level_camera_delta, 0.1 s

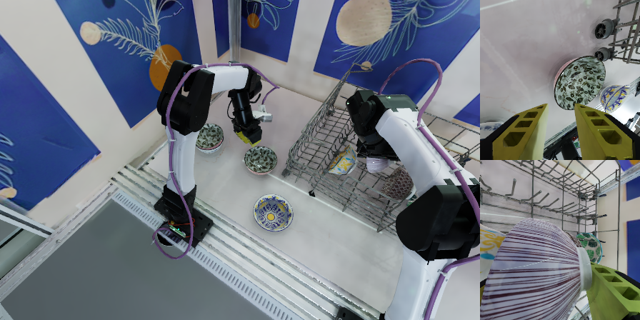R 426 530 388, 65 75 9, 68 -53 -50, 56. L 37 613 510, 22 92 -32, 57 -39 -73, 33. Camera 708, 0 82 58, 100 0 0

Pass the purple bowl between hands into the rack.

R497521503497503501479 L504522504502501497501
